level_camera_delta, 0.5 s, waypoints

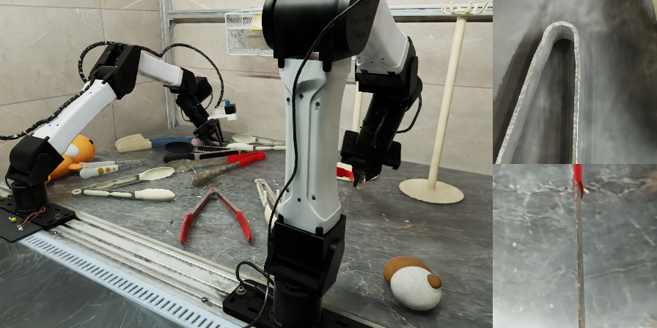R 219 283 680, -7 91 40, 95 18 -25, 4. L -84 357 1164, 58 81 -2, -10 5 -99, 27. Camera 372, 0 34 94, 100 0 0

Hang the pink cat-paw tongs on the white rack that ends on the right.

R591511470534487472496 L499504501500499502499
